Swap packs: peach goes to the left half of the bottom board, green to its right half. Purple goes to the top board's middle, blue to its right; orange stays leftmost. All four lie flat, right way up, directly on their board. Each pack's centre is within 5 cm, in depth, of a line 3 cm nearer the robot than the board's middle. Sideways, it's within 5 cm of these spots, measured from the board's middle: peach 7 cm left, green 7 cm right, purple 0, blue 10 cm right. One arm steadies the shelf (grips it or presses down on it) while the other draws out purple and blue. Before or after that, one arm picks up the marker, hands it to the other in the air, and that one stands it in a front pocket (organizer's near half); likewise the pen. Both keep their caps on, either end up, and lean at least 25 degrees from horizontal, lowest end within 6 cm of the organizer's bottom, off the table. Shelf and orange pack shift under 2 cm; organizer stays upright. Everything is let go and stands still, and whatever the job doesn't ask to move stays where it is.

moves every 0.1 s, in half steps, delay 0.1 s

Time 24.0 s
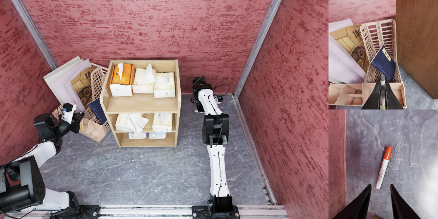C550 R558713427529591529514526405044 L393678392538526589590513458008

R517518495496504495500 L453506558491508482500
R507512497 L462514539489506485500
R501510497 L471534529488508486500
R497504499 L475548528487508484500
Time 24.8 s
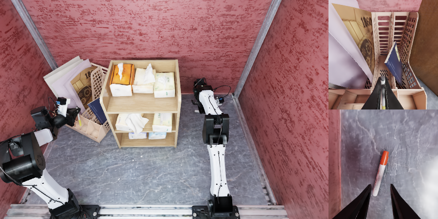C550 R561716426532591527512524404044 L381685405543528586589500455008

L502540490
L504546488
L503550486
L503544486
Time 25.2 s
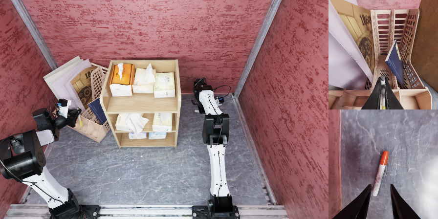C550 R561716426532591527512524404044 L381689405544526586589501454008

L503538486
L504532488
L504536488
L503540486
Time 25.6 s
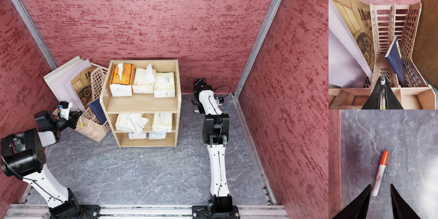C550 R561716426532591527512524404044 L381692405544526586589501454008

L503540486
L505536485
L505528485
L505524485
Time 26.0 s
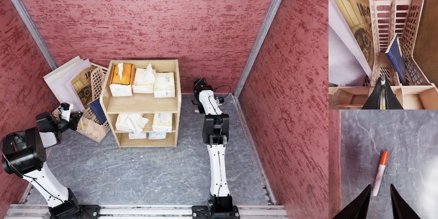C550 R561716426532591526512524404044 L381695405544526586589501455008

L505522485
L505522485497502497500
L505524485494502496500
L505524485494502496500
